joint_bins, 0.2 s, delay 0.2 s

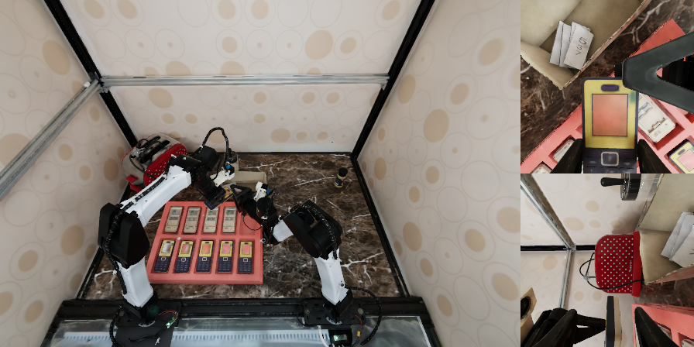R joints 39 119 49 70 -5 90, 401 39 141, 72 69 1, 0 1 -100, 56. L joints -26 108 98 -64 6 18, 368 102 154, 21 -21 -96, -71 -70 0, 48. Camera -129 -55 885, 64 -1 -77, -1 -100 0

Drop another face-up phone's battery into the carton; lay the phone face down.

129 128 128 128 129 128 152 128 128 128 128 128 128 101
